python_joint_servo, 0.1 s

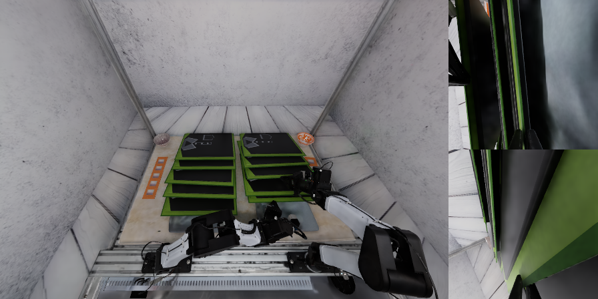R joints -6 74 33 -1 -37 73, 338 -238 116, 65 53 -54, -53 -19 -83, 6. L joints -79 129 71 25 -51 60, 232 -182 56, 87 -37 -32, -32 7 -94, 4. Camera -59 61 801, 66 0 -75, 0 -100 -1
right.servo_j([-0.106, 1.299, 0.572, -0.010, -0.651, 1.270])
right.gripper.move(0.006)
left.servo_j([-1.384, 2.249, 1.247, 0.441, -0.895, 1.050])
left.gripper.move(0.004)

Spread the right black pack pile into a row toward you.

right.servo_j([-0.102, 1.300, 0.583, -0.051, -0.641, 1.276])
right.gripper.move(0.000)
left.servo_j([-1.402, 2.241, 1.222, 0.407, -0.884, 1.022])
left.gripper.move(0.000)
